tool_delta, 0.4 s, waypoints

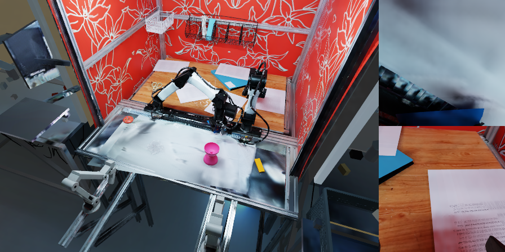R 487 952 1372, 43 44 79, 89 -7 -44, 95. L 176 1019 1041, -1 100 1, -96 -1 -29, 53. Camera 1031, 0 69 72, 100 0 0

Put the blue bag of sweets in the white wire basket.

R500500500 L500500500500500500459
